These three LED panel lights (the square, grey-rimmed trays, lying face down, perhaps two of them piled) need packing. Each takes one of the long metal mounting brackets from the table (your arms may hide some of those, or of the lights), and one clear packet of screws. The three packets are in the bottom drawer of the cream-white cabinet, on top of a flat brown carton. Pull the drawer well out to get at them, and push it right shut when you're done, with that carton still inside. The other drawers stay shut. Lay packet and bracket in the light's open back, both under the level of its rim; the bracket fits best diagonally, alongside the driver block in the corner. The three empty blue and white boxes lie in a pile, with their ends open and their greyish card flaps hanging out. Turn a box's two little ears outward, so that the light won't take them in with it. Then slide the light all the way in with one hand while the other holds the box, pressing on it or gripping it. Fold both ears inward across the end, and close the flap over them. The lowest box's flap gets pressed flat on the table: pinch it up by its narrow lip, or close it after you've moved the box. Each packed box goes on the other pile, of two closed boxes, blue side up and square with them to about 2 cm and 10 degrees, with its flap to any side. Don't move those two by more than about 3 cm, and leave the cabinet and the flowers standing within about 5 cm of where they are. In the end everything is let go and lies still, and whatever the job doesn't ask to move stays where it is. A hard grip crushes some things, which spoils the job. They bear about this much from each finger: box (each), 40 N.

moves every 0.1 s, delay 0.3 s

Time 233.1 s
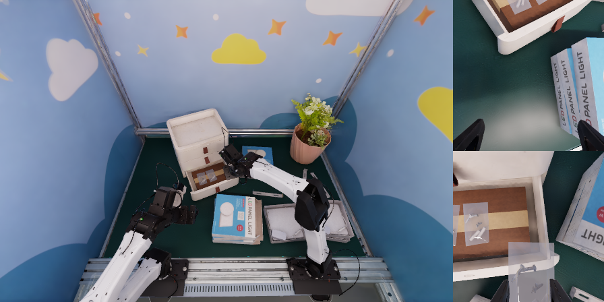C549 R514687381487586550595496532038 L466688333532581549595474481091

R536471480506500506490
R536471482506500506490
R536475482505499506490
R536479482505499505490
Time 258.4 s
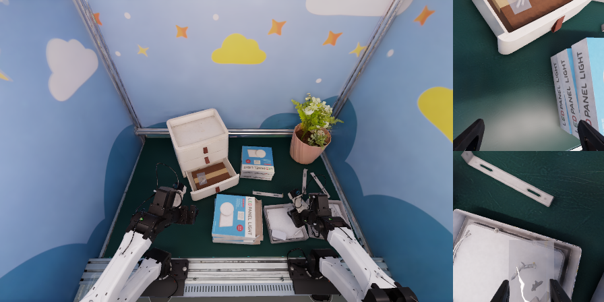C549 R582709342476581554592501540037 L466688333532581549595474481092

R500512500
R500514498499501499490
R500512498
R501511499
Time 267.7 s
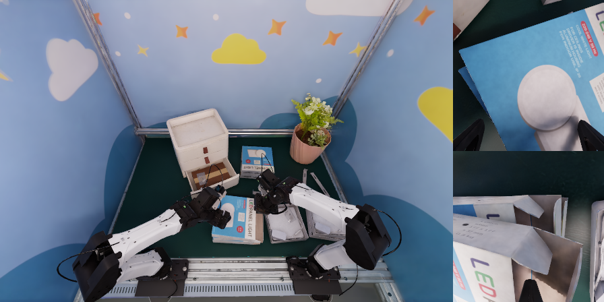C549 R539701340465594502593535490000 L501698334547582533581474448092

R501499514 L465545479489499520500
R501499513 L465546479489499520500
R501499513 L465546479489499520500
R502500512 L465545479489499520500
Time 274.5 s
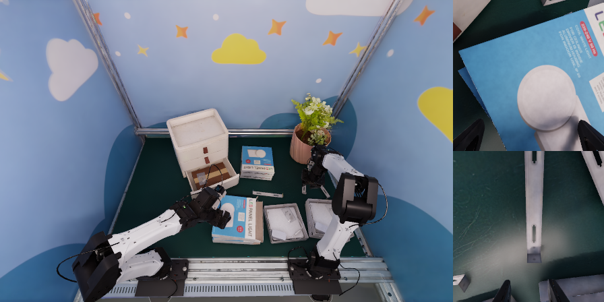C549 R609709375500600504595501469035 L501698334547581534581474448092

R500502493 L465544479489499520500
R500502494 L465544479489499520500
R500501495 L465545479488499520500
R500500497 L465545479488499520500
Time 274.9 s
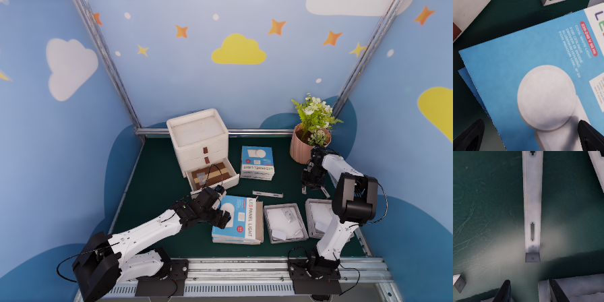C549 R609711373500600502595500469035 L501698334547581534581474448092

R500500498 L465544479489499520500
L465544479489499520500
L465544479489499520500
L465544479489499520500
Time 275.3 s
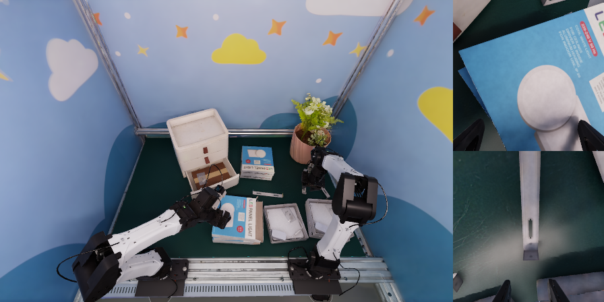C549 R609711372500600500595500469035 L501698334547581534581474448092

L465544479489499520500
R501508501 L465544479489499520500
R502515501 L465545479488499520500
R502515502 L465544479488499520500
R502515505 L465544479489499520500
R502513507 L465544479489499519500
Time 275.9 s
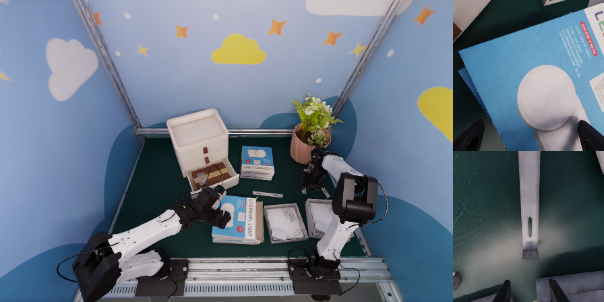C549 R609712371500600499595500469035 L501698334547581534581474448092

R501513507 L465544479489499520500
R501510507 L465545479488499520500
R501509508 L465545479488499520500
R501509508 L465544479489499520500
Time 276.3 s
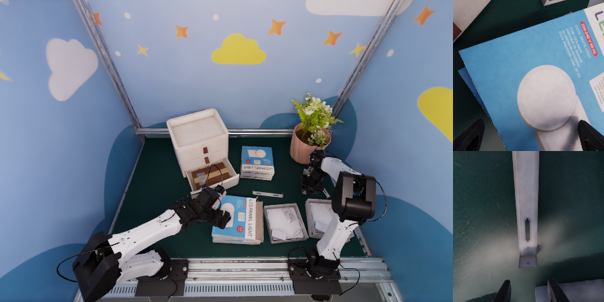C549 R609717370500600498595499469035 L501698334547581534581474448092

R501510507 L465544479489499520500
R501511506 L465544479489499520500
R501509506 L465544479489499520500
R501506507 L465544479489499520500
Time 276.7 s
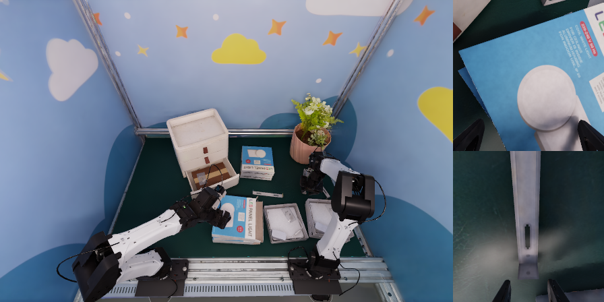C549 R609719370500600498595500469035 L501698334547581534581474448092

R501503507 L465544479488499520500
R501502507 L465545479488499520500
R501502506 L465544479489499520500
R501502506 L465544479489499519500
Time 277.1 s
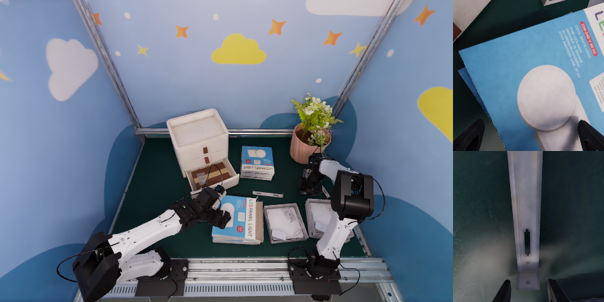C549 R609721370500600498595500469035 L501698334547581534581474448092

R501502505 L465544479489499520500
R501501503 L465545479488499520500
R500500502 L465545479488499520500
L465544479489499520500
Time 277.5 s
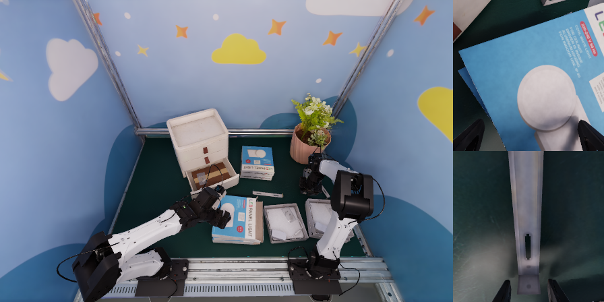C549 R609722371500600499595500469035 L501698334548581534581474448092

L465544479489499520500
L465544479489499520500
L465544479489499520500
R500499500500500500465 L465544479489499520500
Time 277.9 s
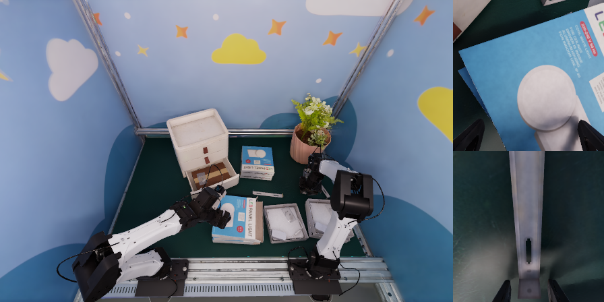C549 R610722372500600500595500469035 L501698334548581534581474448092

R500499500500500500465 L465544479489499520500
R500500500500500500484 L465544479489499520500
R500500500500500501484 L465544479488499520500
R500500500500500501484 L465545479488499520500
R499485496498500501490 L465544479489499520500
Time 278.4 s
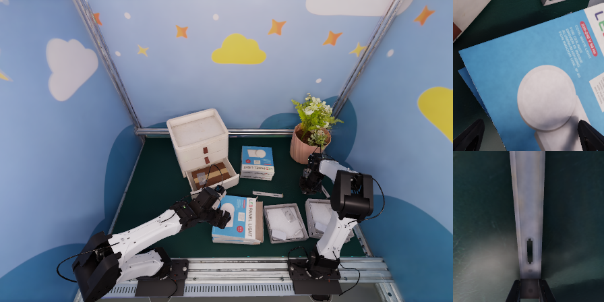C549 R610722372500600500595500469018 L501698334547581534581474448092

R498470491496500501490 L465544479489499520500
R500457490496498501490 L465544479489499520500
R502447491499495501490 L465544479488499520500
R505443487501491501490 L465544479489499520500
R508443482502487501490 L465544479489499520500
R509448477502483501490 L465544479489499520500
